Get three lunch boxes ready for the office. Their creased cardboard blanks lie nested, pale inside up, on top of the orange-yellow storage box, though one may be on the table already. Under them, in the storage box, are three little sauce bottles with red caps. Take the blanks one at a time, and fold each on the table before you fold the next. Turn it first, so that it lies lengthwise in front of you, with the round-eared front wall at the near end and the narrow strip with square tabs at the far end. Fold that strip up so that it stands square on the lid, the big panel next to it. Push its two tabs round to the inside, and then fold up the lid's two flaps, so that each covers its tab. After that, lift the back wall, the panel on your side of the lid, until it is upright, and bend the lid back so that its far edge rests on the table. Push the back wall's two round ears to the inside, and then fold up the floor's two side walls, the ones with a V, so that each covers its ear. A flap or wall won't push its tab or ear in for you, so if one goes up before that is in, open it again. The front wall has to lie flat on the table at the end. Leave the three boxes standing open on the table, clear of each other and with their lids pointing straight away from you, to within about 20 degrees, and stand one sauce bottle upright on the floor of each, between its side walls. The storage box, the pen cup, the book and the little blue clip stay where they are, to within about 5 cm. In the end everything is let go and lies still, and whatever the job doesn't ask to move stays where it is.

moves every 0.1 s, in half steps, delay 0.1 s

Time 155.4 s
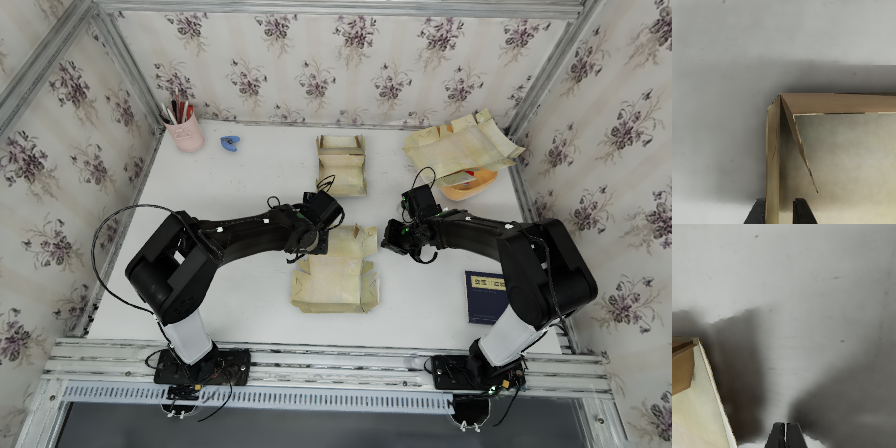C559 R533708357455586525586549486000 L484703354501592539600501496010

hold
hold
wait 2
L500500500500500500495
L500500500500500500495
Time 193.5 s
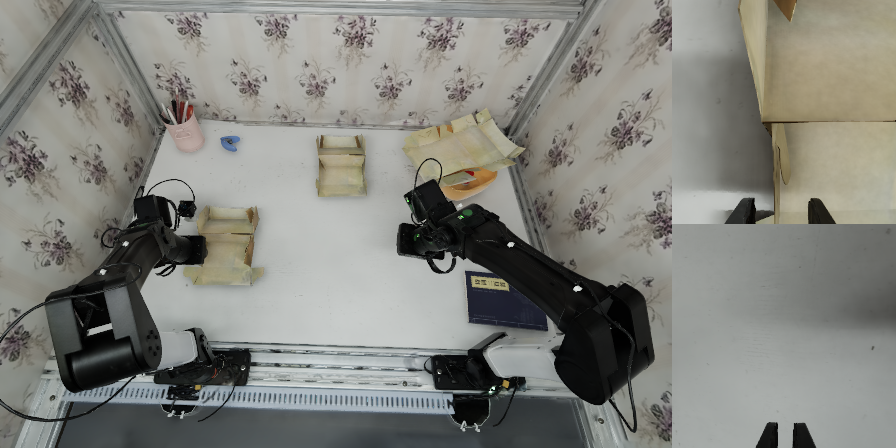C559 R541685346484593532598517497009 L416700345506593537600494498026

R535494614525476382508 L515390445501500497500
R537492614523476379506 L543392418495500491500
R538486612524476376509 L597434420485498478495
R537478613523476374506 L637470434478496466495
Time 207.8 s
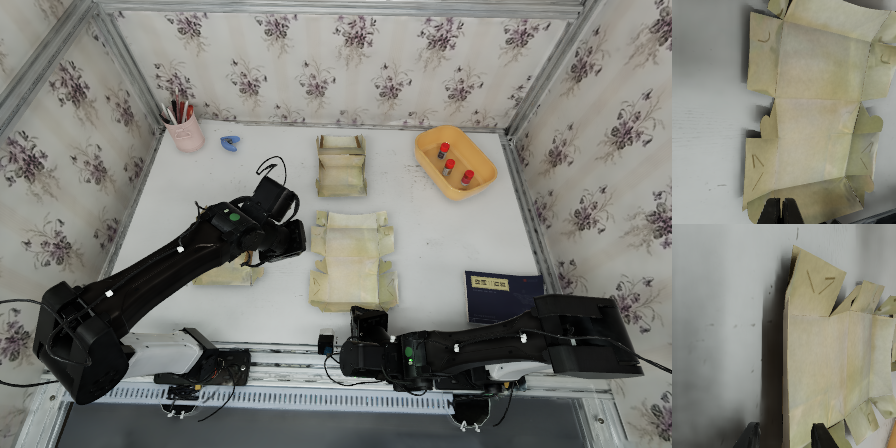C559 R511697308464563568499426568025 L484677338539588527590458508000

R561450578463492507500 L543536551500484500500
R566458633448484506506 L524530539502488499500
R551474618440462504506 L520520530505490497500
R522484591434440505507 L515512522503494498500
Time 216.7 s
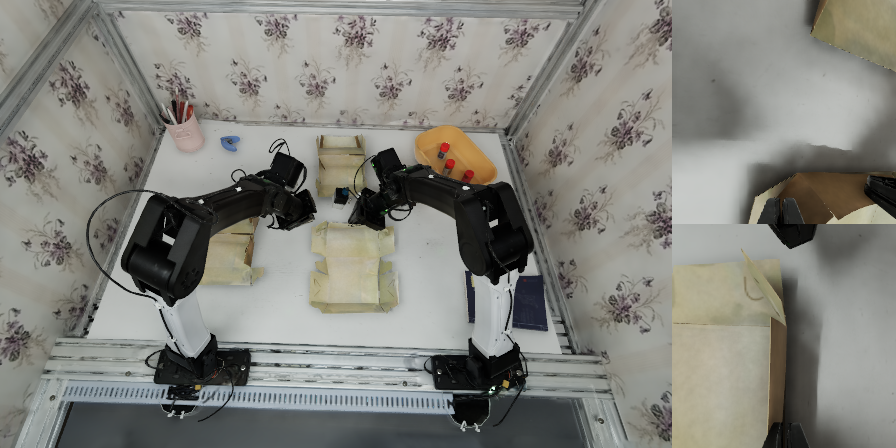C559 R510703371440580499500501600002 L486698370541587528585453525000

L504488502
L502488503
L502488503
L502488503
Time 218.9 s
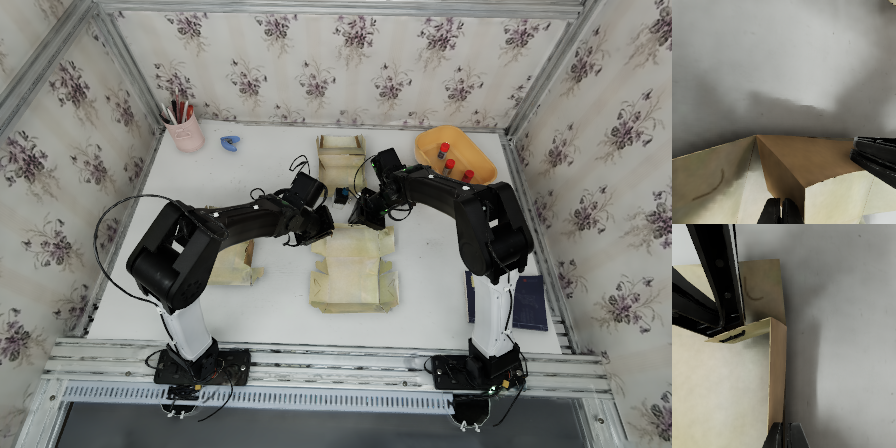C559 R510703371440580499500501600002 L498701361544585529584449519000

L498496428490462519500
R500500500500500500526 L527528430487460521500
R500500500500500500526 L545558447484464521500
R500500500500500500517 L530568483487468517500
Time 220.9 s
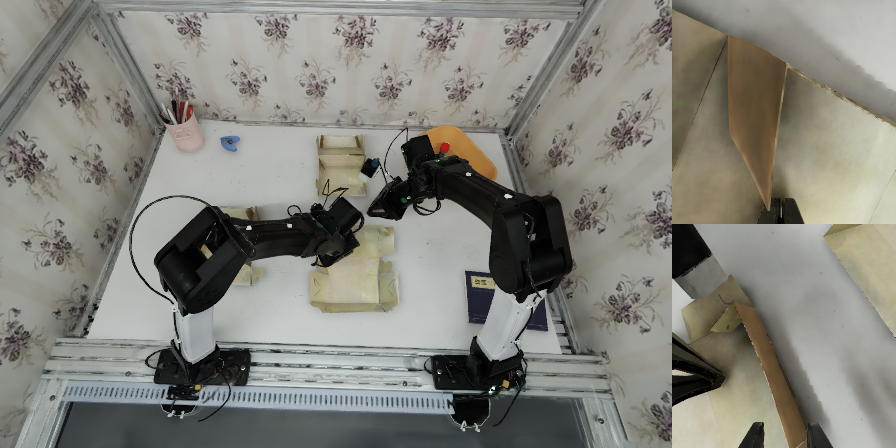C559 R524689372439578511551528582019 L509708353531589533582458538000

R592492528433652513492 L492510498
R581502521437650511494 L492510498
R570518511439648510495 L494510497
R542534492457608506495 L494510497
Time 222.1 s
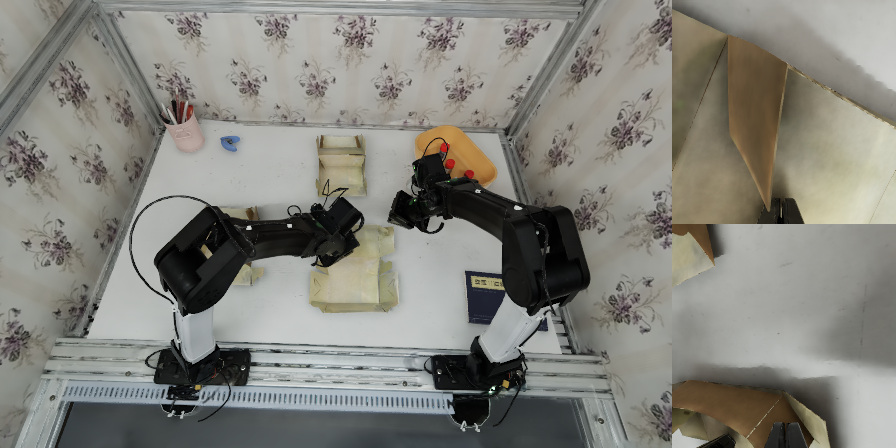C559 R537698370456586526583550477000 L509708353531589533582458538000

R495526482505504497500 L492510498
R483538470 L494510497
R472532467 L494510497
R469514478 L494510497
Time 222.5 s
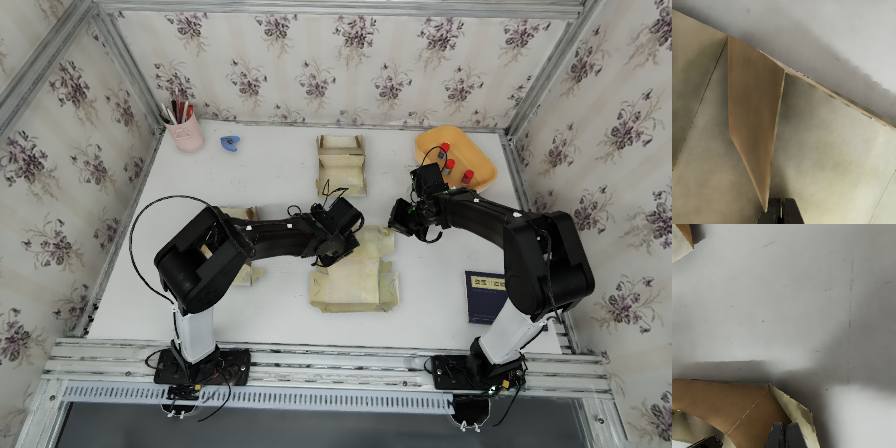C559 R536703365458587527584548476000 L509708353531589533582458538000

R468504484 L492510498
R468500493 L492510498
R469502494 L492510498
R474502499 L494510497
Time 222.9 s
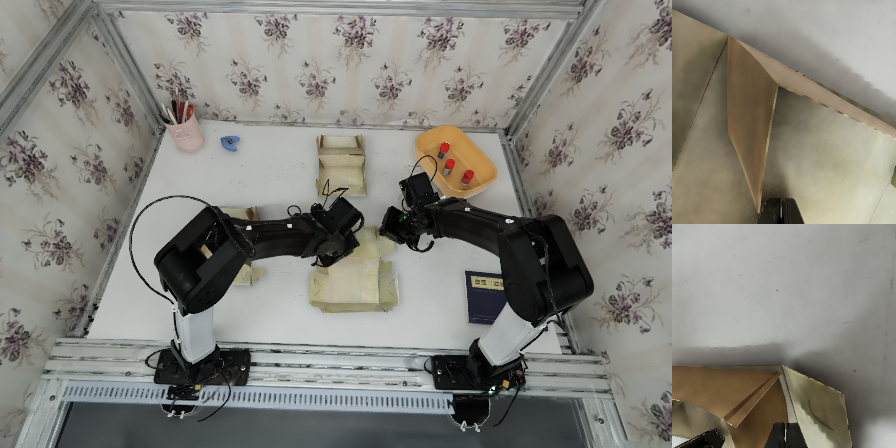C559 R531703363457586528584549477000 L509708353531589533582458538000

R478504501 L494510497
R500492496 L494510497
R517478490 L492510498
R551454485 L492510498
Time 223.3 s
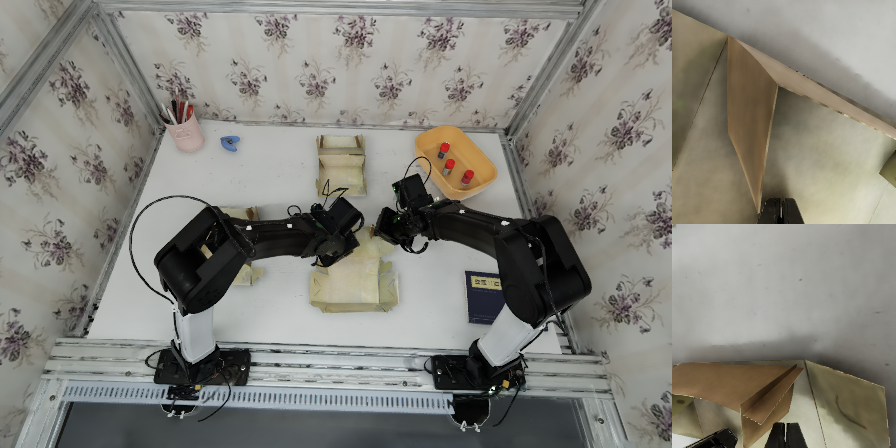C559 R528703362457585529583550477000 L509708353531589533582458538000

R577434477499496498500 L492510498
R603446462495486496500 L494510497
R609468445492474493500 L494510497
R574510444490470494500 L494510497
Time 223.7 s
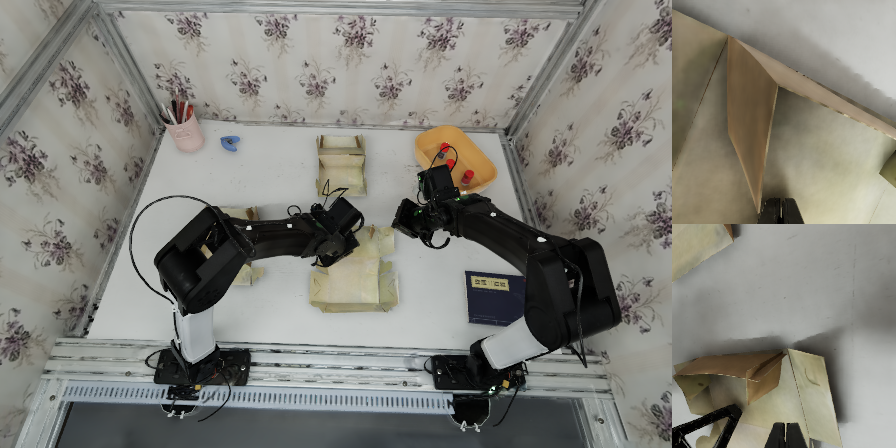C559 R543690362457584534583551479000 L509708353531589533582458538000

R538540449488470495500 L492510498
R504552459488476500500 L492510498
R493546472491482500500 L492510498
R494534485492488502500 L494510497
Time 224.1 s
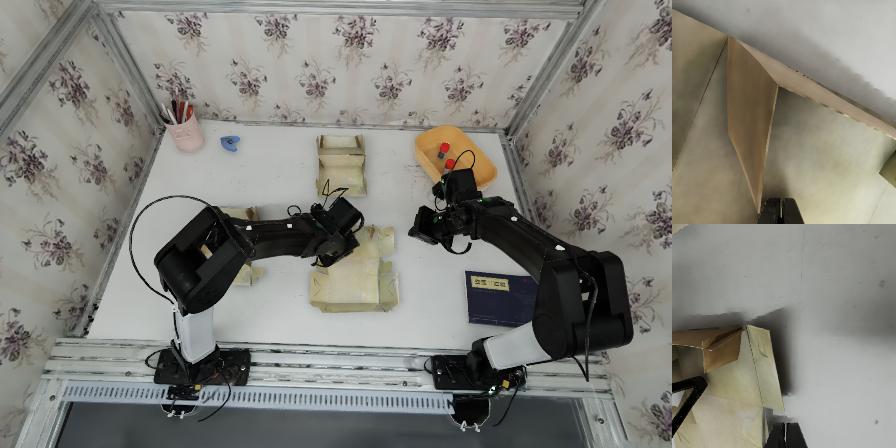C559 R548693357456585528586549485000 L509708353531589533582458538000

R494524494494492501500 L494510497
R495516496497494502500 L492510498
R496514498497496502500 L492510498
R495514496497496502500 L492510498
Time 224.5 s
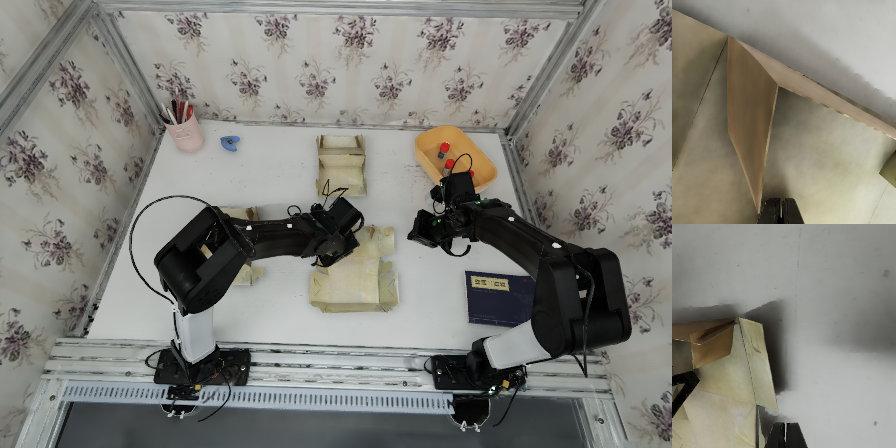C559 R548695356456586526586549486000 L509708353531589533582458538000

R497514495495496503500 L494510497
R499514494494496501500 L494510497
R499512494 L494510497
R500506496 L492510498
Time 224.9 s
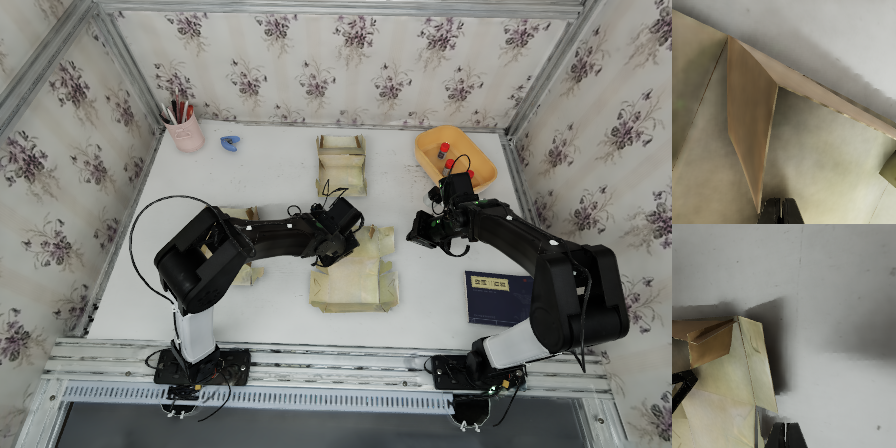C559 R547697356455586525586549487000 L509708353531589533582458538000

L492510498
L492510498
L494510497
R497526502 L494510497
R492550507500498500500 L494510497
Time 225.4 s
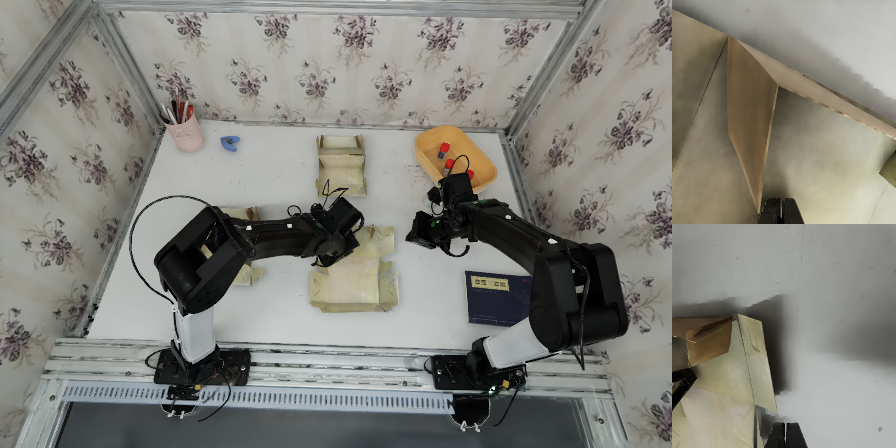C559 R547697356454586524586549487000 L509708353531589533582458538000

R486562508 L492510498
R482556513 L492510498
R475528521508500502500 L494510497
R472512523510500501500 L494510497
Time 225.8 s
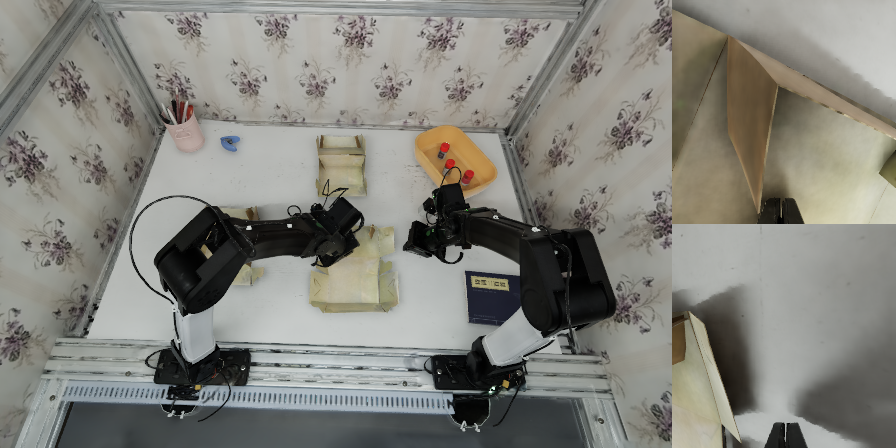C559 R546708354455587520587548486000 L509708353531589533582458538000

R471500519508502502500 L494510497
R469496511507504501500 L492510498
R472488507504504500500 L492510498
R473484506504504500500 L492510498
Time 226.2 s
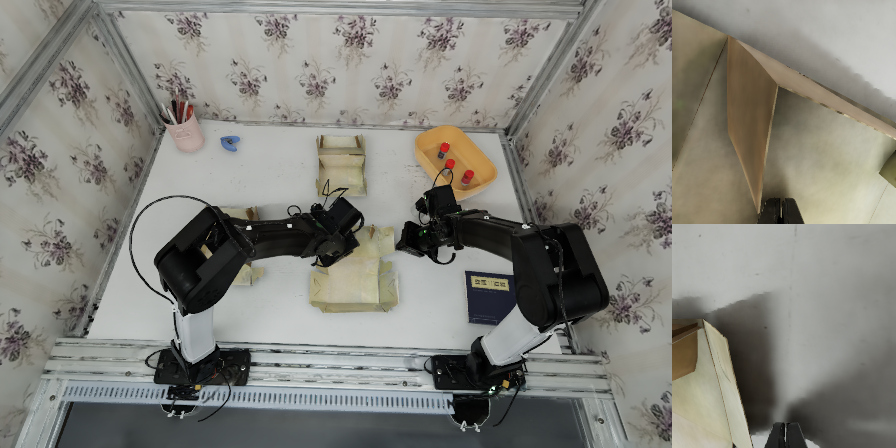C559 R542708355453586521586550489000 L509708353531589533582458538000

R477476508503506498500 L494510497
R476466511504506500500 L494510497
R476460514506504499500 L494510497
R475456517507504501500 L492510498
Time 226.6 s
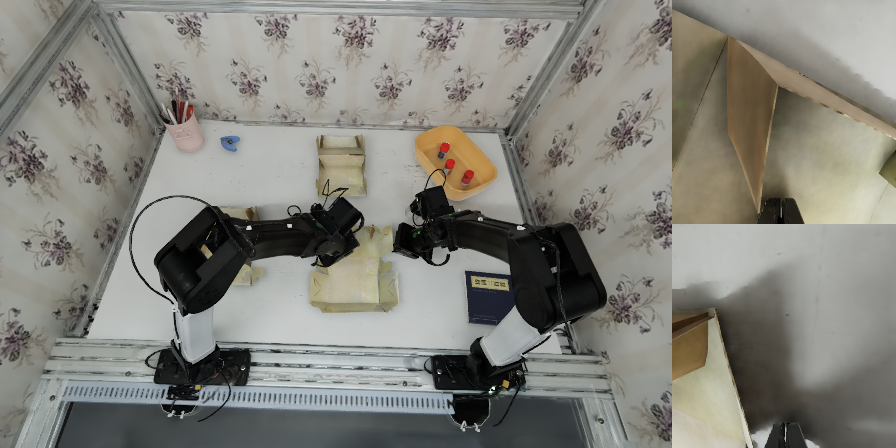C559 R538708354454586520586549488000 L509708353531589533582458538000

R478460517507506501500 L492510498
R478466515507506501500 L494510497
R478468515507506501500 L494510497
R474468515509504500500 L494510497
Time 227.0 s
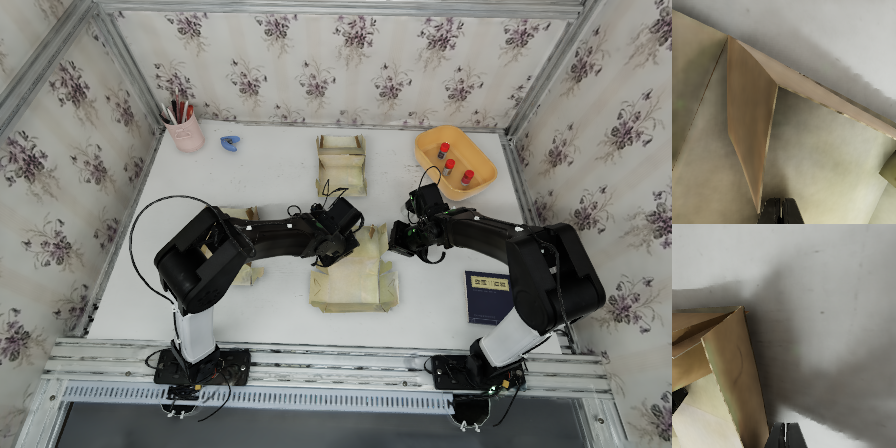C559 R535706354454586519586549487000 L509708353531589533582458538000

R480468518509504500500 L492510498
R488470519509504500500 L494510497
R511460519507506501500 L499484503
R529450518507506501500 L507456508498498504500
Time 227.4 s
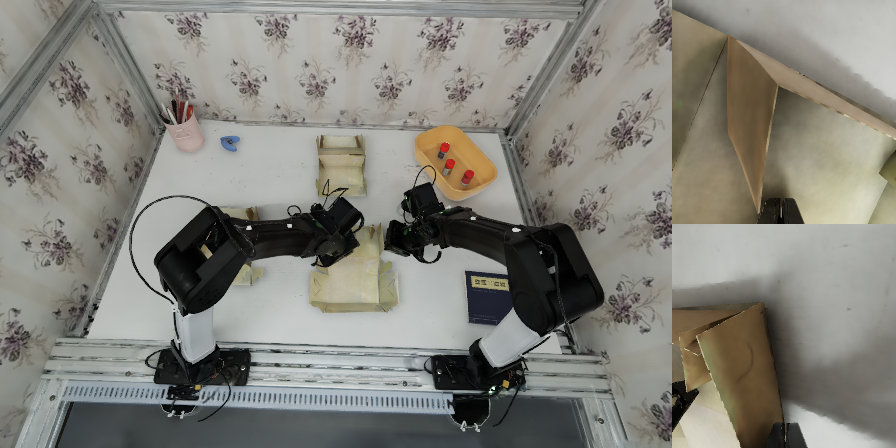C559 R533705354454586520586549488000 L509707353531589533582458538000

R533416513508504498529 L495424507
R531388506511502499529 L486394508
R509398495516496479526 L443396498
R495426482519492461508 L408396492
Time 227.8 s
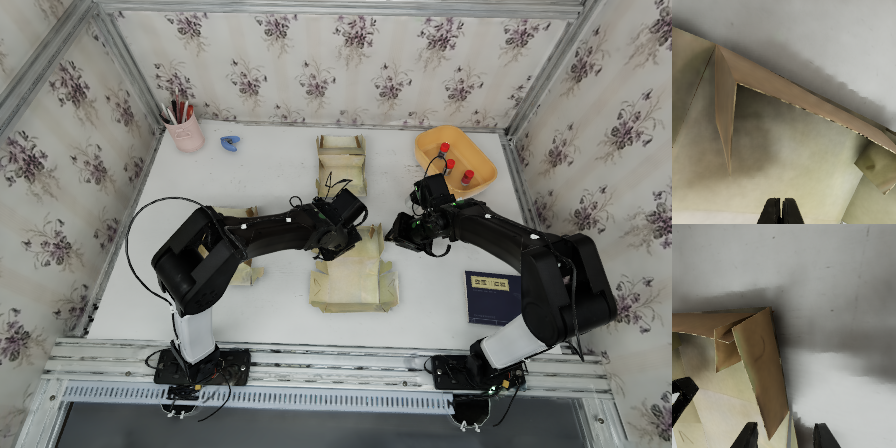C559 R537696355454586523586549488029 L509701353528590532583460539000

R486466476519492445500 L381416494502510496500
R485488474520494438500 L373442487501522497500
R493494488525498435500 L378480489501546493500
R496492500530502435500 L390502493503564485500
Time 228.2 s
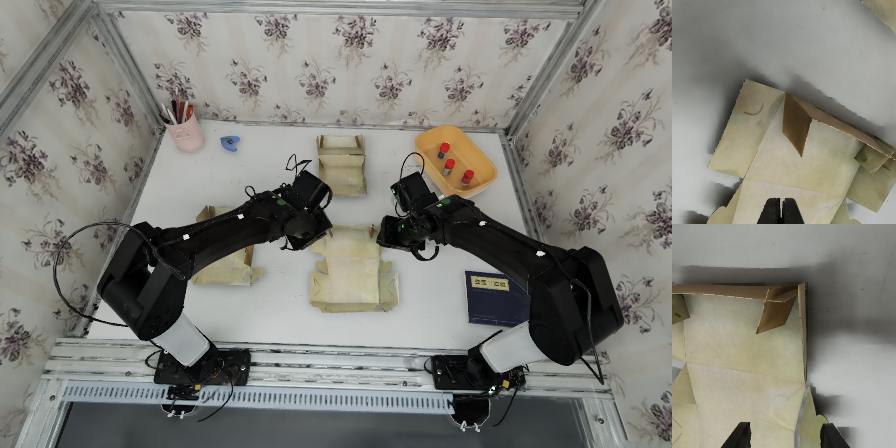C559 R531691349471592526596529501035 L490690355529589534582458540000

R503506514528506447500 L434520494504564484500
R511516524523510459500 L483524494509556483500
R520516530517512474500 L526510497513544483500
R516510532514510485500 L534508504513530486500
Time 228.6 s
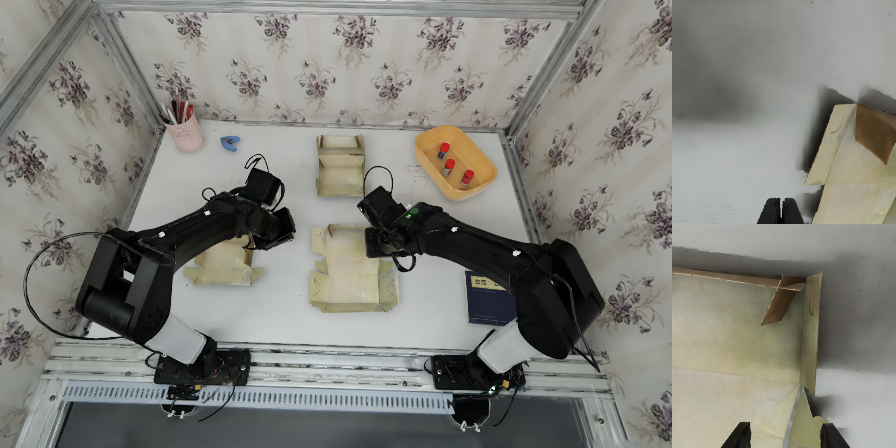C559 R529694348493594533600505507035 L474696354537590524587457525000

R509498527514508492500 L527496507510520490500
R504492523512508498500 L521486509510514490500
R504492519510506497500 L517482506508512491500
R504492516510506497500 L516482504507510492500
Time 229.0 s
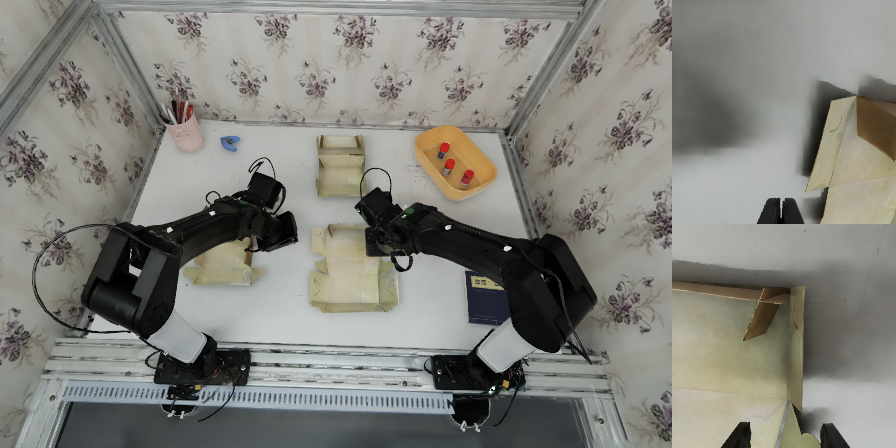C559 R530695350497593535600501506035 L476698354541588523587455518000

R506492515510506497500 L514484501505508493500
R506492515510506497500 L513484502505508493500
R504494511508506498500 L513484502503506494500
R502496508504504500500 L508486502504504495500
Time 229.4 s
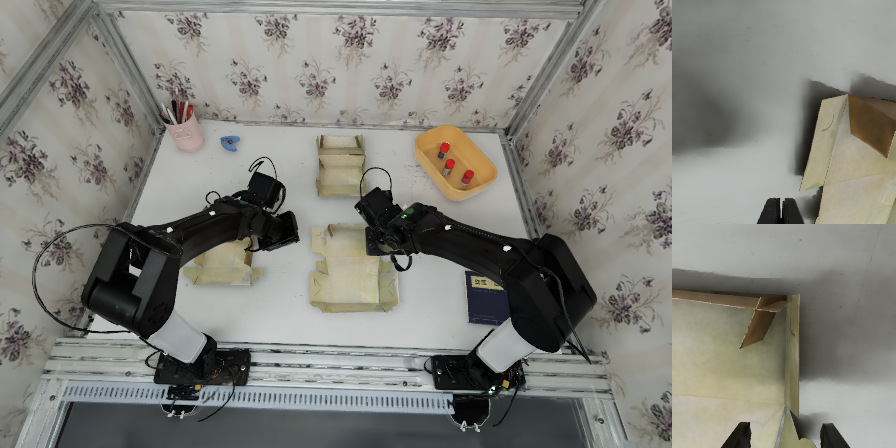C559 R531695351498593538600500505035 L477698354543587523587453515000

R500496504 L505488501
L505488504
L502490503
L502490503
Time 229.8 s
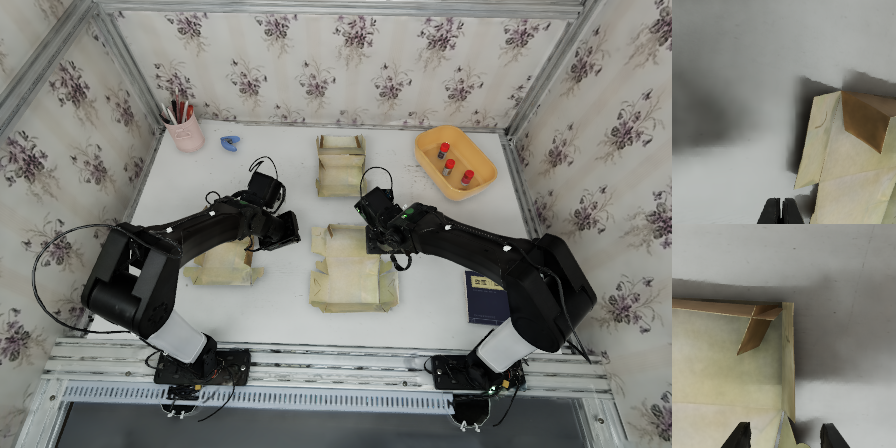C559 R531695352499592539600500503035 L478697354545587523586452514000

L502492503
L501496502
hold
hold
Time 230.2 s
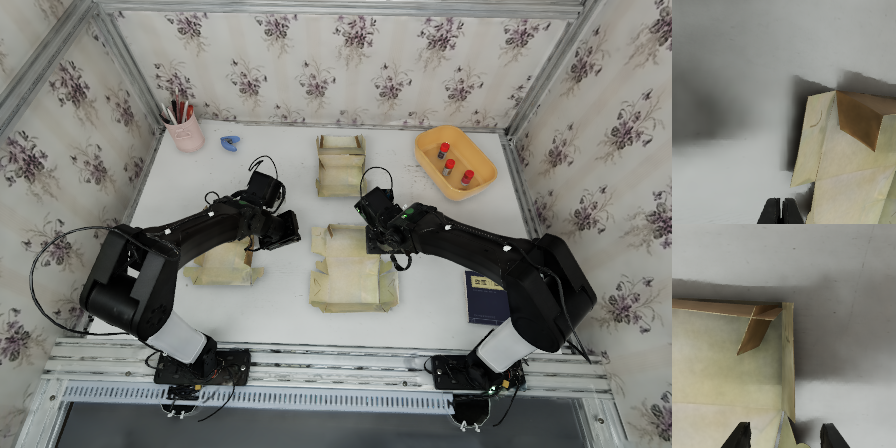C559 R531695352499592539600500503035 L478697354545586524586451513000

hold
R498508504 L504518507
R497516506 L509538508
R498530513 L515552510
R497542515 L514568504
R500544512499500498495 L512564500493498504500
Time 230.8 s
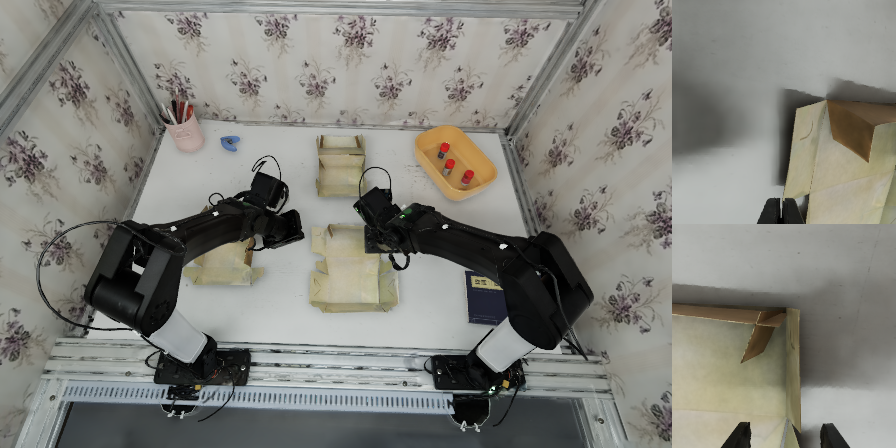C559 R530696353498592540600500503035 L480699356547585526586450510000

R501540511499500498495 L511554499495496503500
R502528508 L504540500495496503500
R504520507 L498532497495496503500
R505516504499500498495 L493528495493494504500
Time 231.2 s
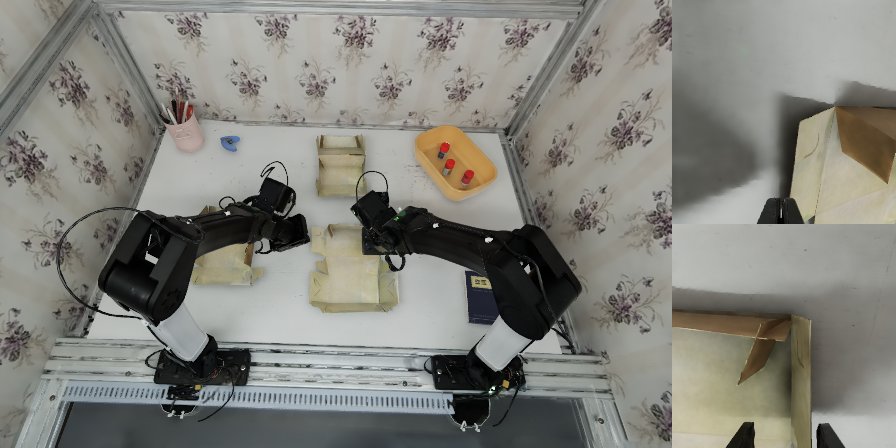C559 R529701355499592540600500503031 L483703357547585525586449509000

R507514501497498499495 L490528494493494504500
R509512500497498499492 L489528493493494504500
R508510498497498499492 L490528490491496505500
R507512496496498498492 L490526490491496505500
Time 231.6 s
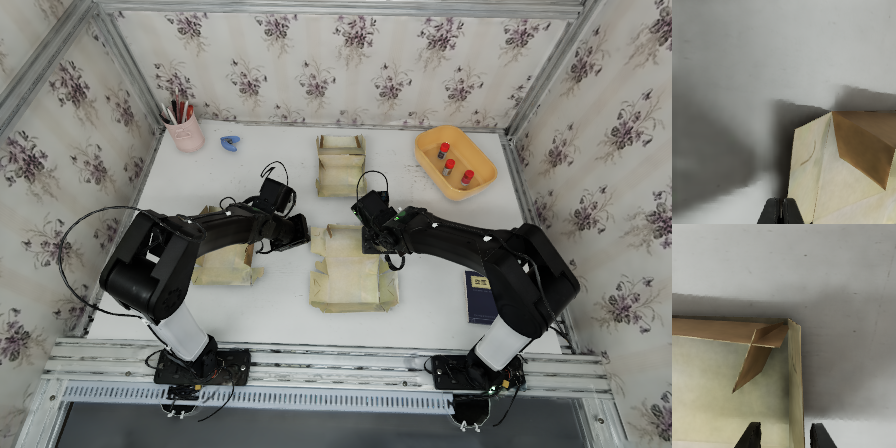C559 R529701356499591540600500502022 L483704357547585525586449510000

R504510495497498499492 L493516495495496503500
R502506496497498499492 L495508496
R501506497497500499495 L496504498
hold
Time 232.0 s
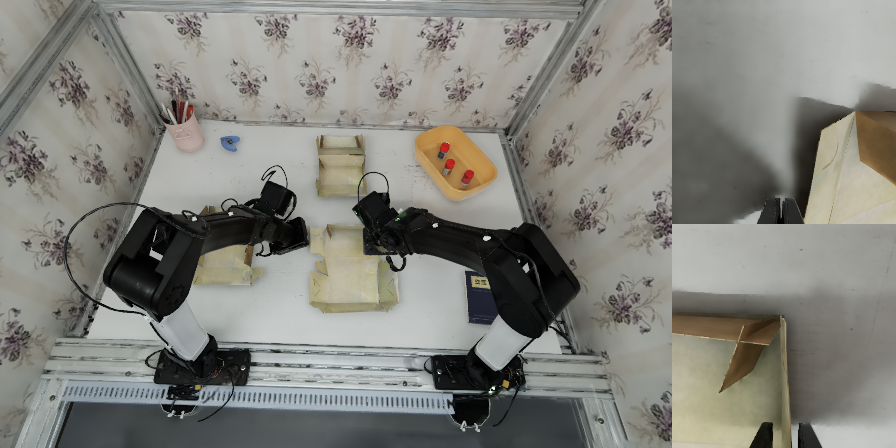C559 R530702355499592540600500503012 L482707356545586524586451513000

hold
hold
R498496501
R498496501
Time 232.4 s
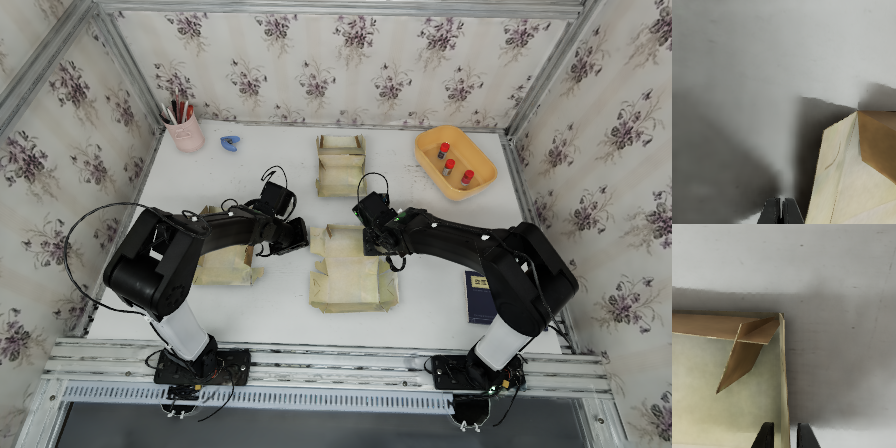C559 R530703355499592539600500503011 L482707356545586524586451513000

hold
R498496501500500500495
R498496501500500500495
R498496501501500502495
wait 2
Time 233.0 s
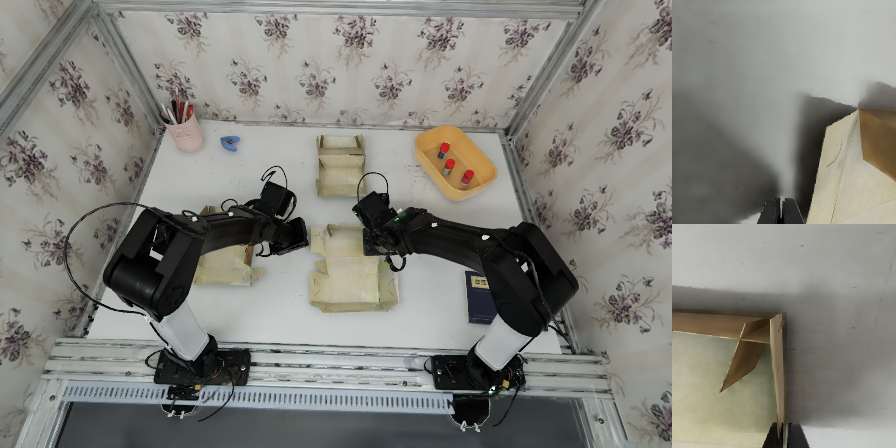C559 R530703355499592539600500503002 L482707356545586524586451513000

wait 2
R500498500500500500506 L509498495
L518496492
L525490491
L527484491
L524476498
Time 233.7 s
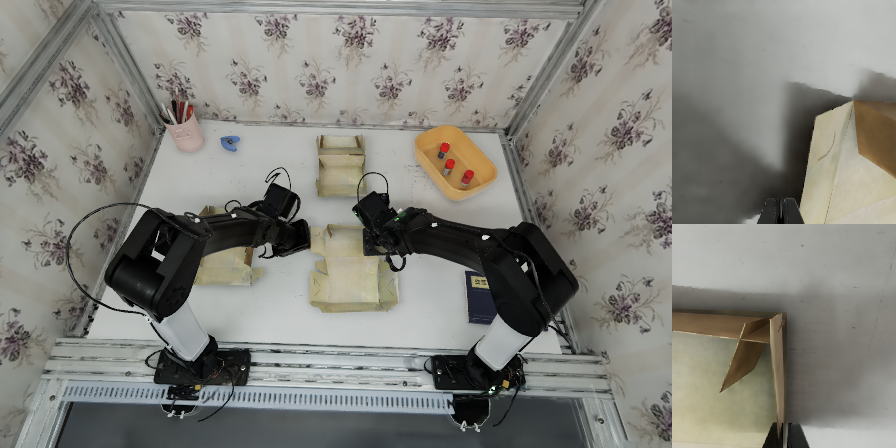C559 R530703355499592539600500503002 L484707354545586523587452513000

L525466504
L526462506
L527460507
L525466507
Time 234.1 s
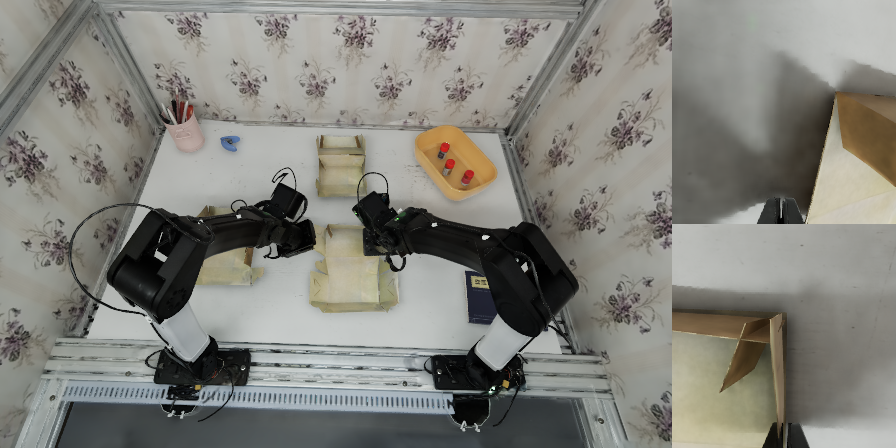C559 R530703355499592539600499503002 L488706354545587523587452513000

L522470506
L516474504
L510478506
L506480506
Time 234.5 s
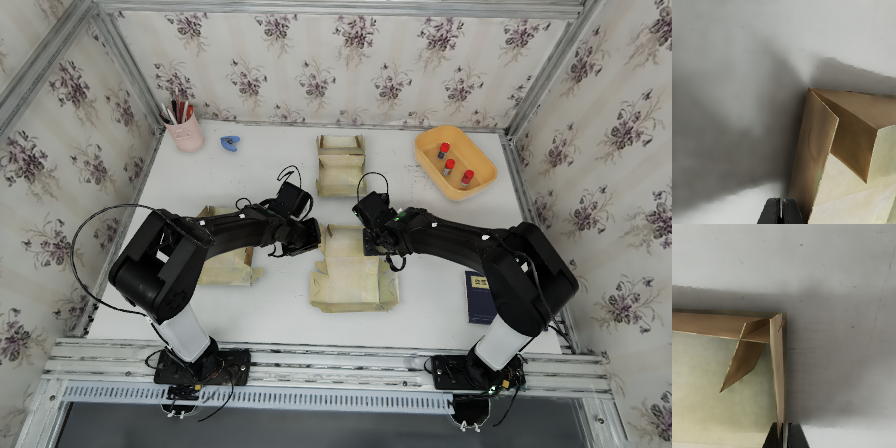C559 R530703355499592539600499503002 L490704354545586523586451513000

L506480506
L506480506
L506480506
L512482505
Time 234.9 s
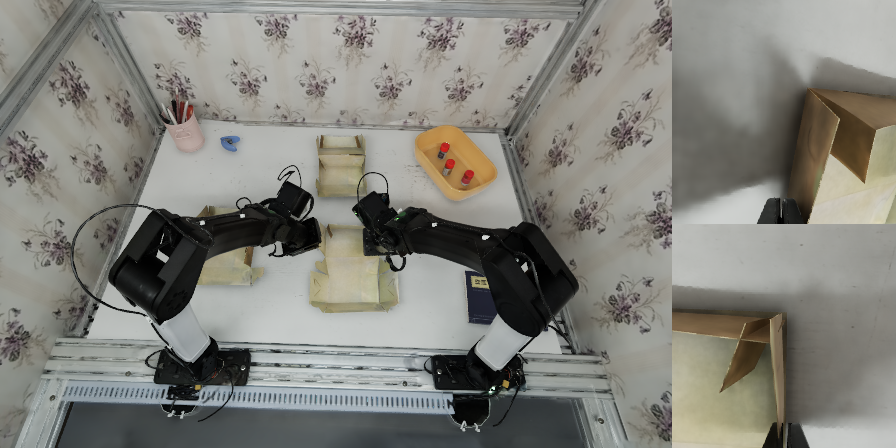C559 R530703355499592539600499503002 L491703354545586523586452513000

L520488503
L517492502
L510496501
L486486503
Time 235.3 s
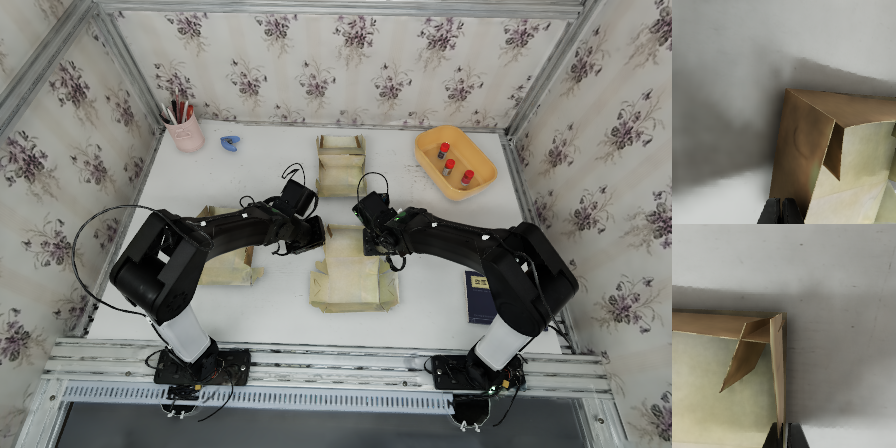C559 R530703355499592538600499503002 L493702354545586524586451513000

L466478505
L462452490510508522500
L460432479522516543500
L482428444529522555500
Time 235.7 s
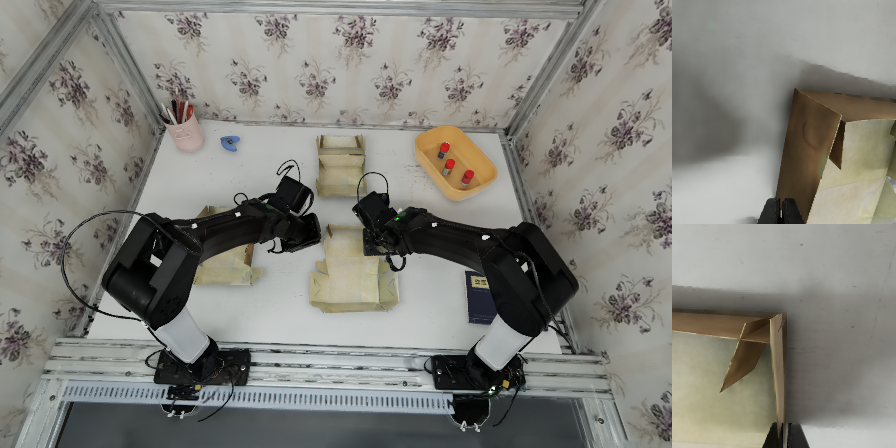C559 R530703355499592538600499503002 L490698354542587525588454512000

L499438413528522558500
L510474388515512547500
L515496385507500533500
L522506389501492522500
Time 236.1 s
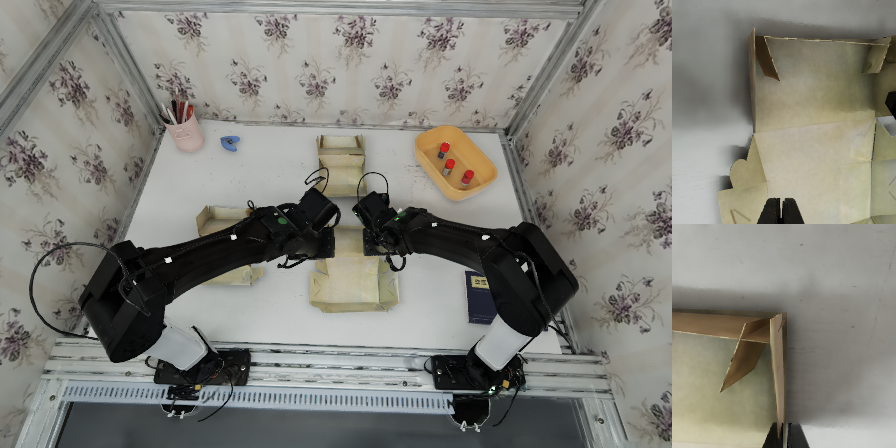C559 R530703355499592538600499503002 L495687339528590533596473493000

L532506390501486513500
L536510390500486509500
L542512396501484506500
L530528428502482503500
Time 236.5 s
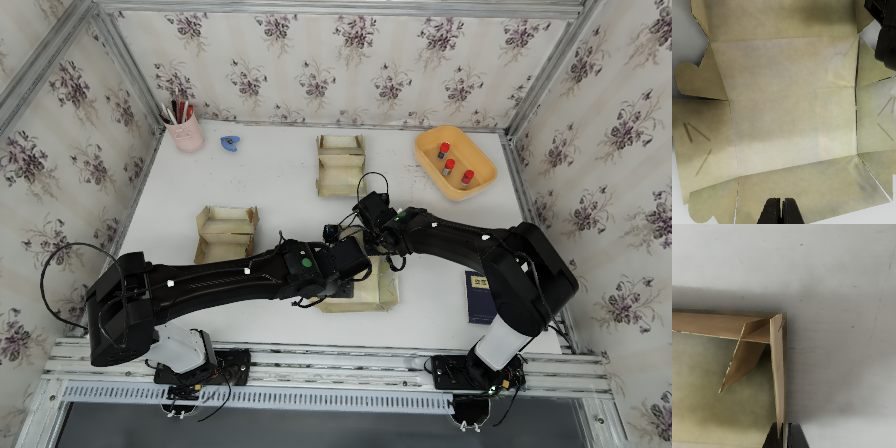C559 R530703355499592538600499503002 L504687318524592532597479490000

L517548458503482505500
L499554487501482506500
L495552499503486505500
L493540504503492505500
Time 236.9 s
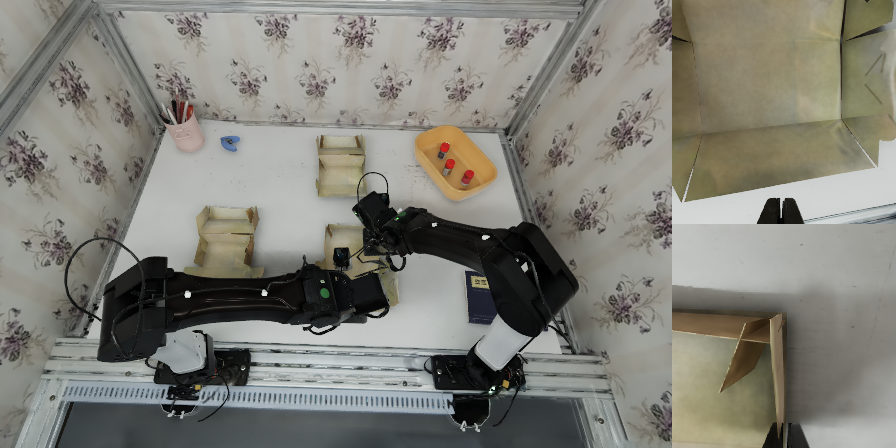C559 R530703355499592538600499503002 L509691309522592533598479494000

L493528504503496505500
L492522507503496505500
L490520506503496505500
L489522504503498505500
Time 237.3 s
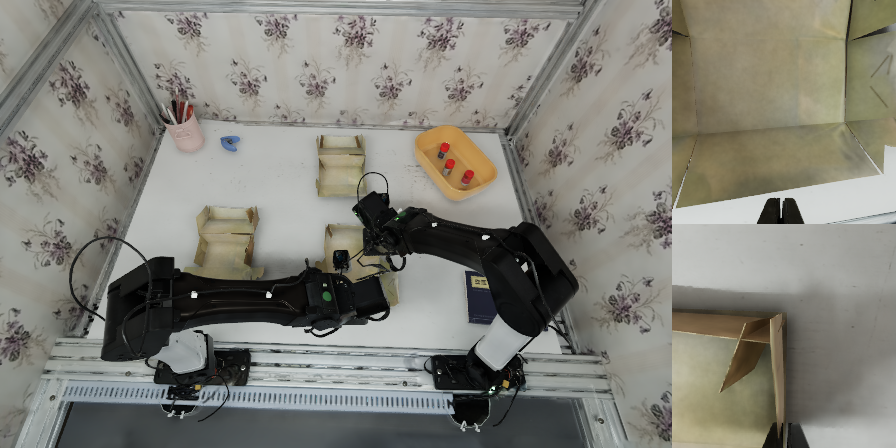C559 R530703355499592538600499503002 L509692309522591534597478496000

L489522504502498508500
L489518504502498508500
L495512503
L496504500
